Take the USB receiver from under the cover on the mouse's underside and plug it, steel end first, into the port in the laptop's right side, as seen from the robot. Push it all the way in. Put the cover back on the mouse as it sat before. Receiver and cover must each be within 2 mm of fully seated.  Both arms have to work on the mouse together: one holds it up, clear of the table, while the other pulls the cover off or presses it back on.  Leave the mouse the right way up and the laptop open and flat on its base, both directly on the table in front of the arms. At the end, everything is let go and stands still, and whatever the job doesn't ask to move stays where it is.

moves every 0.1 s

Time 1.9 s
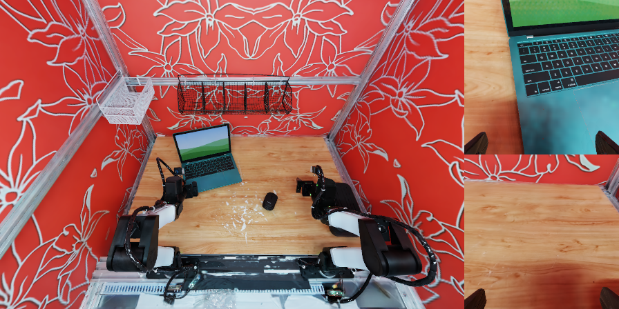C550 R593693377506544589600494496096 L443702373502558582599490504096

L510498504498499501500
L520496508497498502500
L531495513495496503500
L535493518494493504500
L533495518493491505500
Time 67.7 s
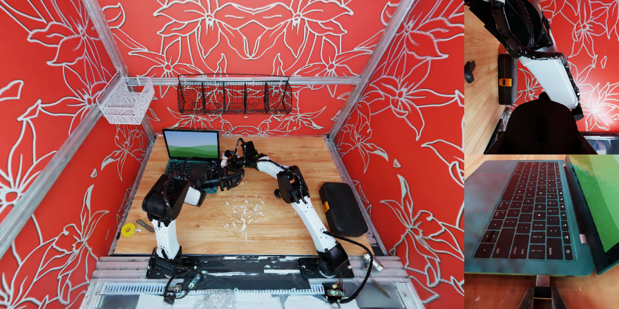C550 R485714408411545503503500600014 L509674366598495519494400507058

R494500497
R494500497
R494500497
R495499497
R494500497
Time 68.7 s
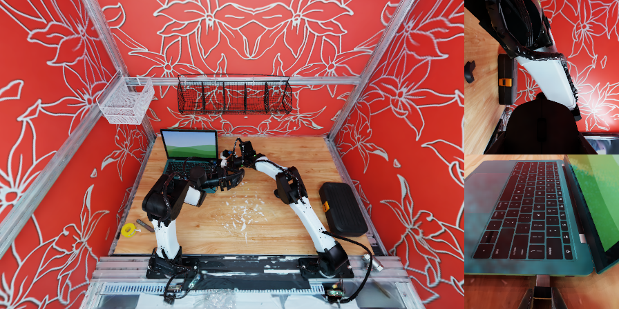C550 R483714408411545503503499600014 L509674366598495519494400507058

R492501497
R491501497
R491501496
R492502496
R492501496
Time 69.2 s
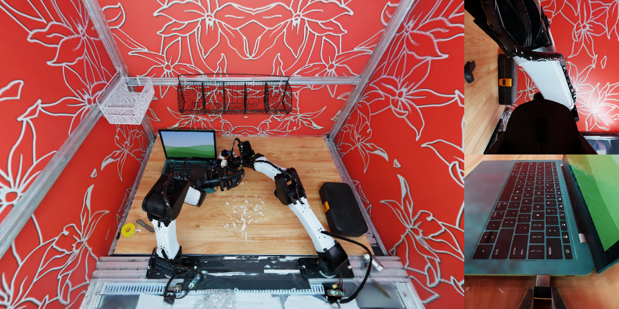C550 R481714409411545503503499600014 L509674366598495519494400507058

R491501496
R491502496
R493502496
R493501496
R494501497
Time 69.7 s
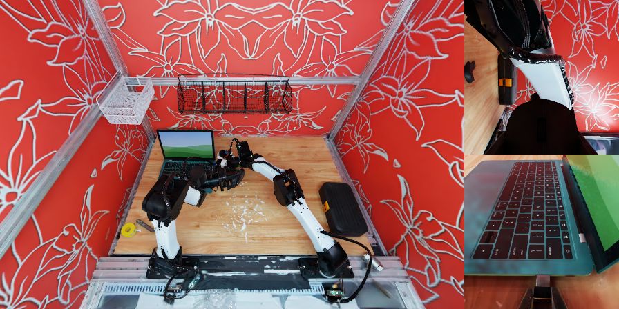C550 R478714408411545503503499600014 L509674366598495519494400507058

R495502498
R495502498
R495502498
R495502498
R496502499
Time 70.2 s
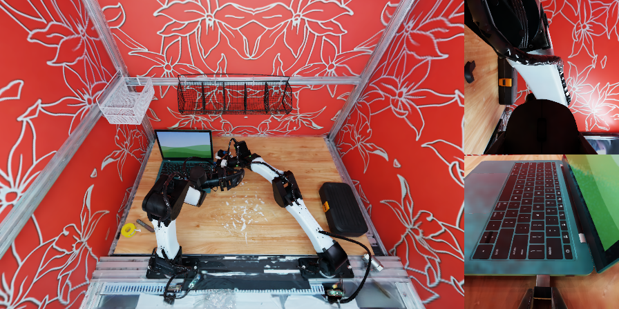C550 R476714408411545502502499600014 L509674366598495519494400507058

R496502499
R496502499
R496501499
R496501499
R497501499
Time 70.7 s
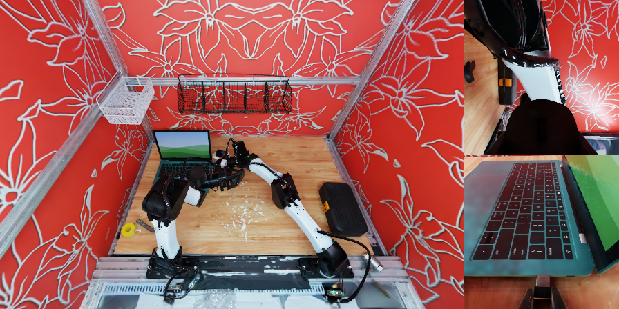C550 R474714408411545502502499600014 L509674366598495519494400507058

R497501500
R497502500
R496502500
R497502499
R497501499
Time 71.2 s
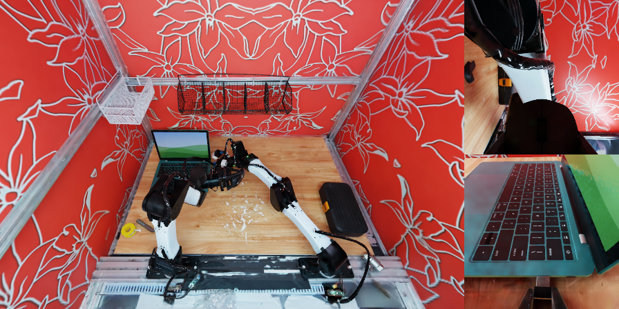C550 R472714408410544502502499600014 L509674366598495519494400507058

R497501500
R497501500
R497501500
R494501500
R495501500
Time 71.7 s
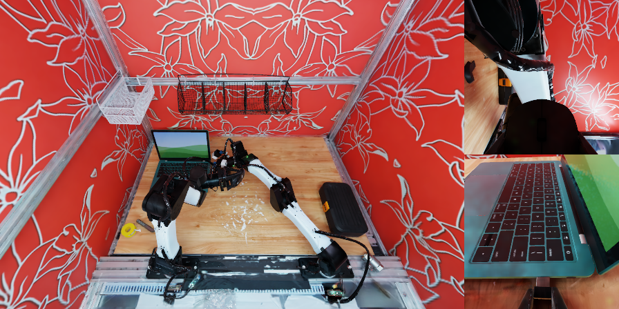C550 R471714408411545502503500600014 L509674366598495519494400507058

R492501500
R493501500
R493501500
R490501500
R490501500
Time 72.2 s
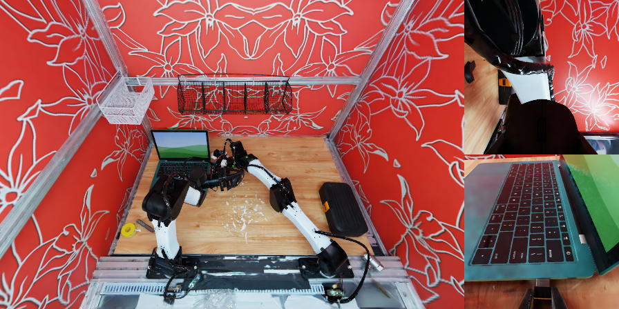C550 R471714408411545503504501600014 L509674366598495519494400507058

R491501500
R493501500
R489501500
R490501500
R491501500
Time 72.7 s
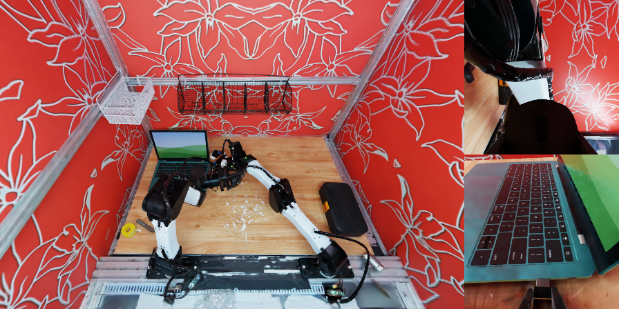C550 R469714408411545505505500600014 L509674366598495519494400507058

R493501500499497499500
R495501500499497498500
R495501500499497498500
R496502500499497498500
R497501500498496498500
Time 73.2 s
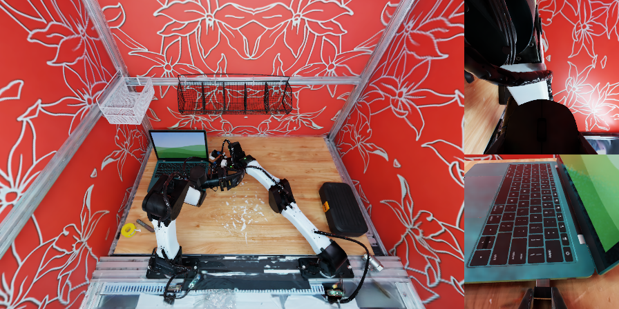C550 R468714408411544505506499600014 L509674366598495519494400507058

R497501501498496498500
R493501500498496498500
R494501501498496498500
R496501502498497498500
R500500500500500500500
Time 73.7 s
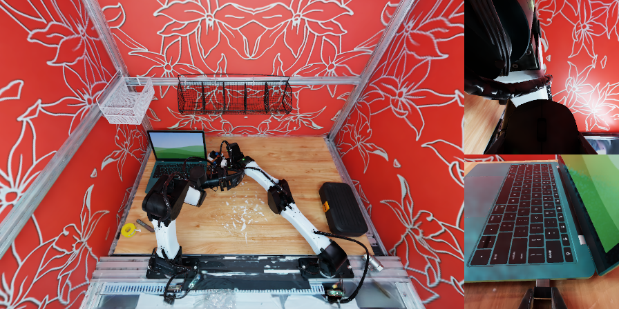C550 R466714407410544505505499600014 L509674366598495519494400507058

R500500500
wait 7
R500500501
R500501501499499500500
R500501500499500500500
hold
hold
hold
hold
R499501500
R499502500
R499502499
R499502499
hold
hold
R499502500
R499502499
hold
R499502499
R499502499
R498502499
R498503500499499500500
R498503499499500501500
R498502499
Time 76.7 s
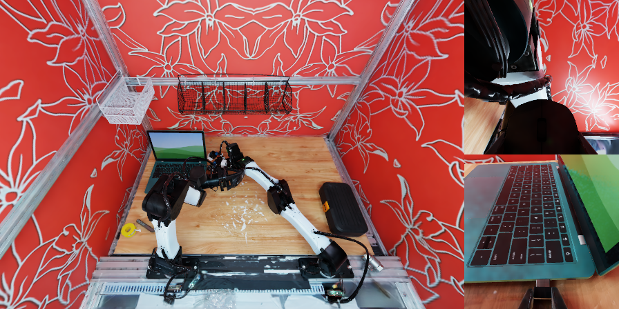C550 R465714407410543505506500600014 L509674366598495519494400507058

R499503499
R499503499
R500503499
R500502499
R500502499
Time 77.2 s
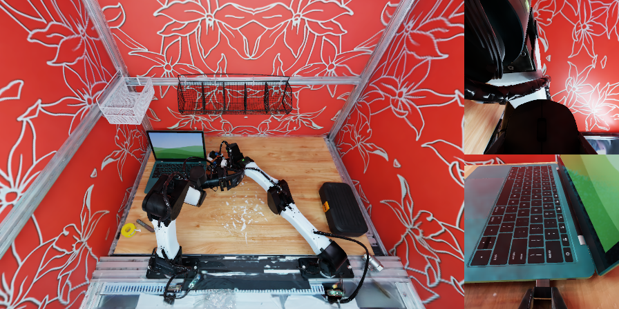C550 R465714406410543505506500600014 L509674366598495519494400507058

R500502499
R500502499
R500502499
R500502499
R500502499
R500502499
R500502499
R500502499
R500502499
R500503499
R499503499499499499500
R499503498499500499500
R499503498
R499503498
R499503498
R499503498
R499503498
R499503498
R499503498
R499503498
R499503498499500499521
R499503498499500499521
R501503499499500499514
R508503506
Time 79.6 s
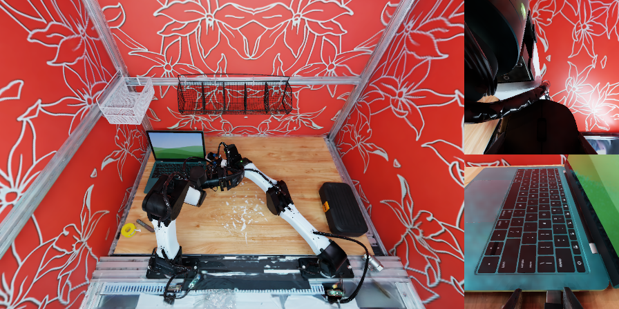C550 R462714404409542503503499600034 L509674366598495519494400507058

R508504507499502498500
R508504507499502498500
R508504506
R508503506
R507503506
R507503505
R505503504
R504503503
R504503503
R504503503
R504501503
R505500504
R505496506
R506493507
R509491510
R511489512
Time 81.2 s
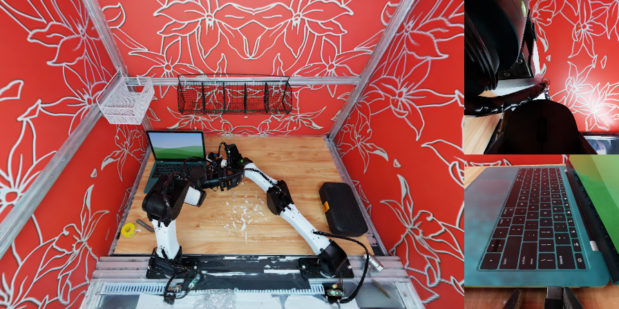C550 R463714404409542502502500600034 L509674366598495519494400507058

R510488511
R511488512
R511487512
R512486513
R513485513500503499500
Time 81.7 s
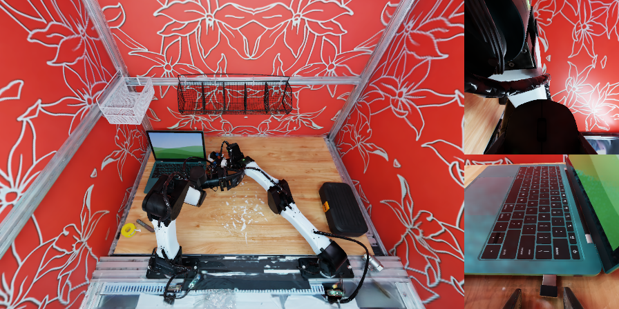C550 R466714405409542501501501600034 L509674366598495519494400507058

R513485514500503499500
R510485512501503500500
R507485511501503500500
R504485510501504500500
R503485509501504500500
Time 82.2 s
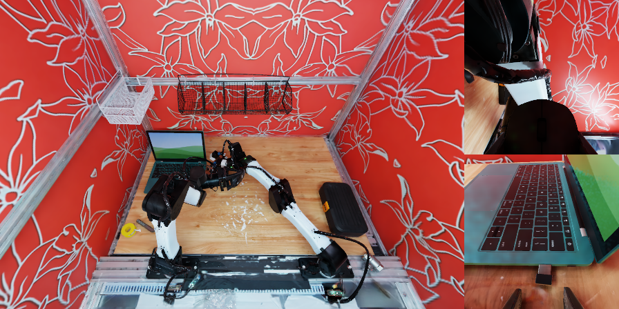C550 R468714406409542500501501600034 L509674366598495519494400507058

R503485509501504500500
R503485509501504500500
R503486509501504500500
R501486508501503500500
R499487505
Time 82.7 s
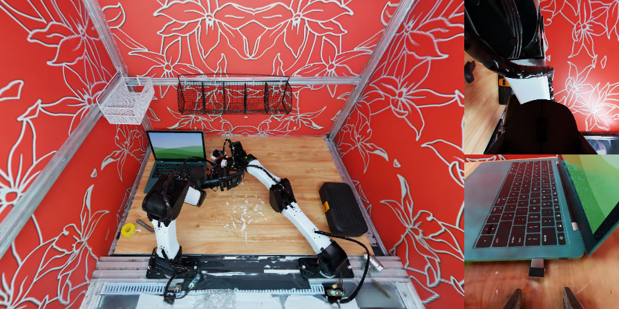C550 R470714408411545503505503600034 L509674366598495519494400507058

R497487503502500502500
R496488500503498503500
R495488499503498503500
R495488499503498503500
R495489499503498503500
R495489499503498503500
R495489500503498503500
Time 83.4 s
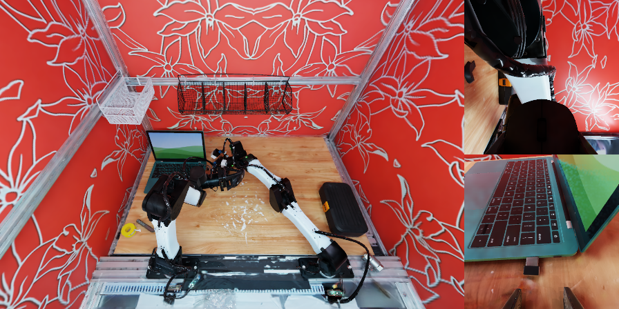C550 R470713409411545505506503600034 L509674366598495519494400507058

R496490499503498502500
R496491499502498502500
R497494498
R498497498
hold
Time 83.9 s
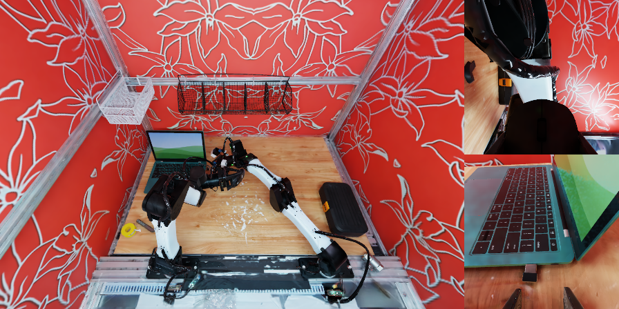C550 R470711409410543505506501600034 L509674366598495519494400507058

hold
hold
hold
hold
R509501500
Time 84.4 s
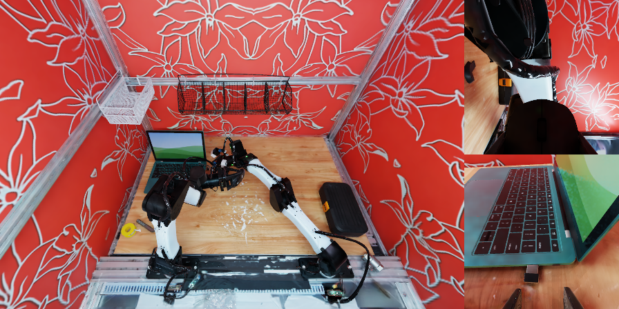C550 R470711409410543504505501600034 L509674366598495519494400507058

R518501501
R535501501
R550494506
R558487514506501503500
R560491515506501503500
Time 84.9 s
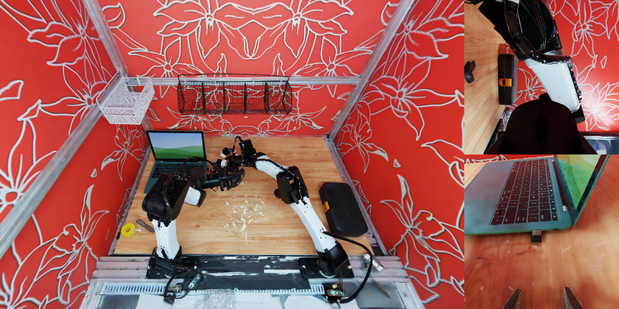C550 R485710408411545504506504600034 L509674366598495519494400507058

R560489508505499502500
R557483501503498502500
R557477494503496498500
R559475488502495494500
R562483479501492485500
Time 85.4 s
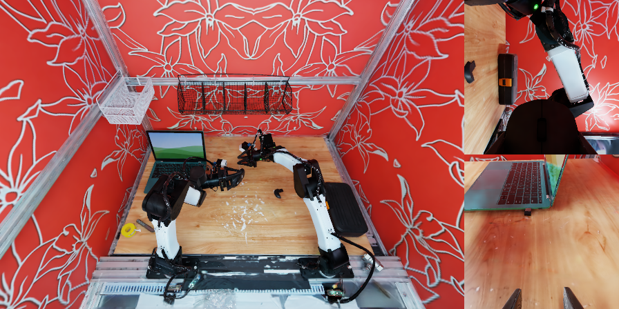C550 R509700411411545507506497600034 L509674366598495519494400507058

R566494470499491477500
R568503463497490472500
R570507459497490468500
R570508454497489465500
R570507450498489463500
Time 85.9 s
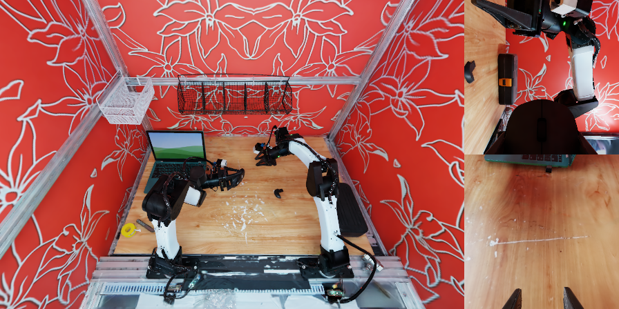C550 R533695402428569502495492600034 L509674366598495519494400507058

R565510443498488461500
R562515435497488460500
R561520431496488458500
R561522433496488457500
R555524442497490461500
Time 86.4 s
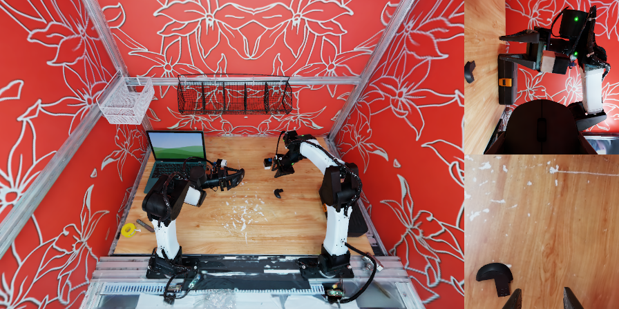C550 R554696382463593499480493598034 L509674366598495519494400507058

R547526450497490465500
R533528466497493475500
R523528482497495483500
R514521492497497489500
R510515494497498493500
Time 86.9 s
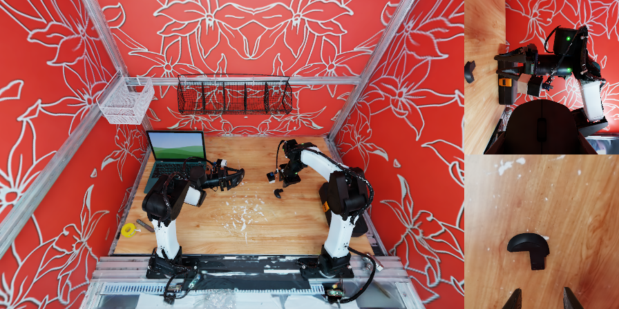C550 R562701373484599499473497596034 L509674366598495519494400507058

R508512492496499494500
R507512489494499495500
R507511488494499495500
R506510488494499495500
R506510488494499495500
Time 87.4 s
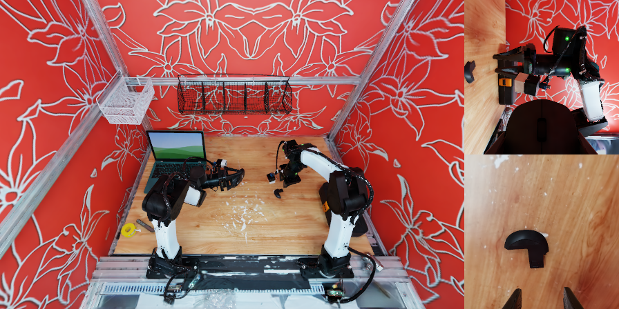C550 R563702373486599500473497596034 L509674366598495519494400507058

R504508490494499496500
R502506492495499498500
R501506495496499499500
R501505497
R500503499
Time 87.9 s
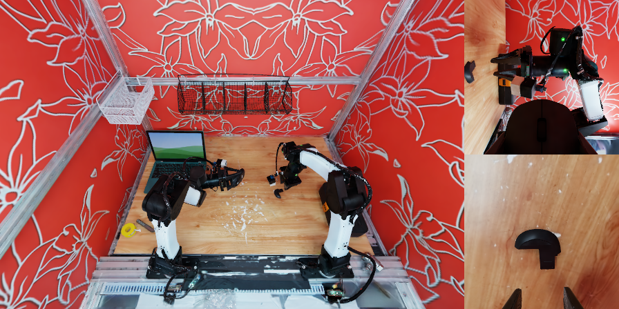C550 R564704371489599495472502596034 L509674366598495519494400507058

hold
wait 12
R500504502
R500508503
R500515505
R501519506502500501500
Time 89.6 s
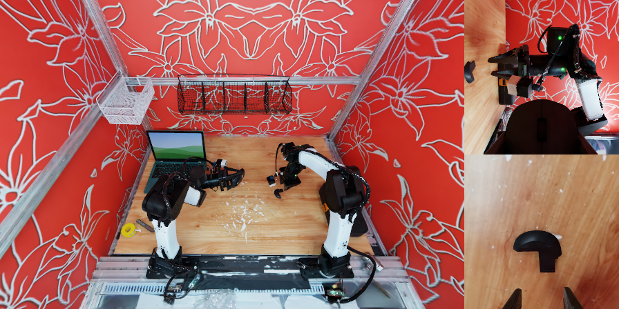C550 R564706371489599494471502596034 L509674366598495519494400507058

R501520505
R501519503
R500517503
R500515503
R501513501
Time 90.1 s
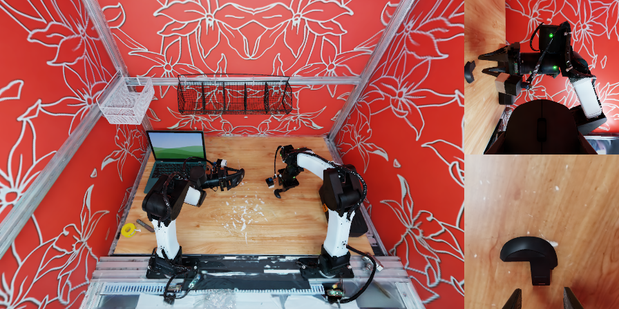C550 R564711372489599495471501596034 L509674366598495519494400507058

R501512500
R500513499
R500512499
R500511498
R500510498
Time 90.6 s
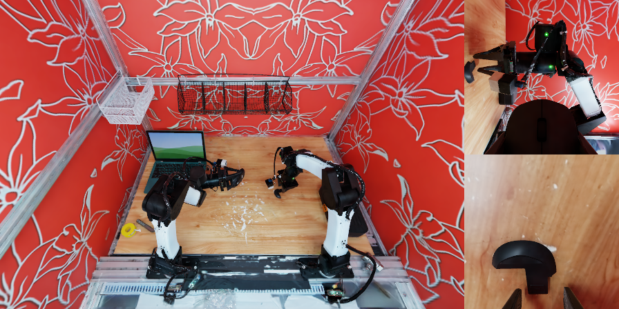C550 R563714373489599496471501596034 L509674366598495519494400507058

R500508498
R501507498
R501506497
R501505497
R501505497
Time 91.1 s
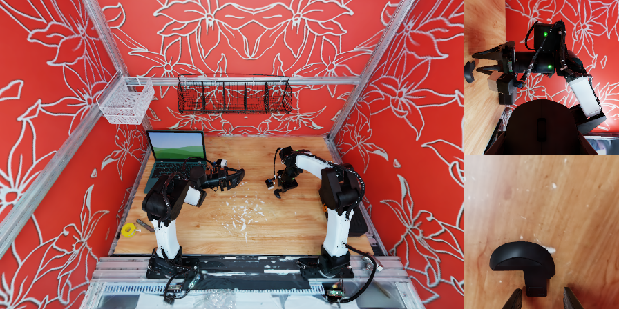C550 R563715373489599496471500596034 L509674366598495519494400507058

R501505497
R501504497
R500503498
hold
hold
